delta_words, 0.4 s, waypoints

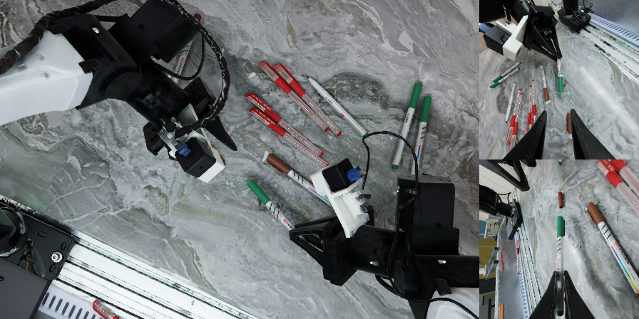R 86 691 -5, -75 64 18, 64 64 42, 9. L -28 646 104, 62 62 -49, -74 26 -62, 33. Camera 746, 0 99 14, 100 0 0

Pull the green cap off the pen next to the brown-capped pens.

R left 26 up 21 away 16 tipaway 3 tipleft 9 close 9 L right 10 down 15 near 15 tipaway 0 open 5
